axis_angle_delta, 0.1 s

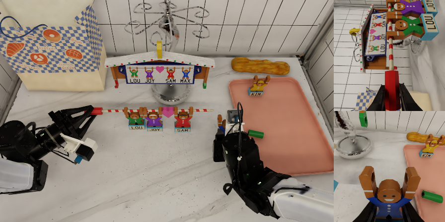R 342 -175 99, 89 -1 -45, 2 -100 6, 37. L 374 207 154, 67 -74 0, -4 -4 -100, 20. Camera 4 5 714, 56 -1 -83, -1 -100 1

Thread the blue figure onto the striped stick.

right position: 1.1 0.2 2.3; rotation: 0.46 -0.84 -0.29 5.2; gripper: 0.0
left rotation: 0.22 -0.45 0.87 0.1; gripper: 0.0
